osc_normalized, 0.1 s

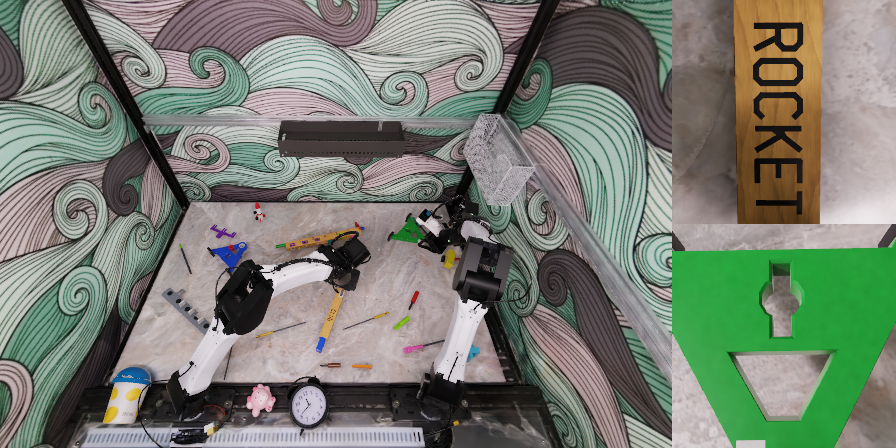R 503 -381 57, 41 48 -77, 75 -66 -1, 38. L 354 -91 33, 33 -14 -93, -35 -94 2, 26. Camera -134 -53 896, 65 -1 -76, 0 -100 1

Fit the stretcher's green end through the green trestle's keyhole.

[0.000, 0.000, 0.000, 0.000, 0.000, 0.000, 1.00, 0.017, -0.005, -0.002, 0.000, -0.001, 0.014, 1.00]
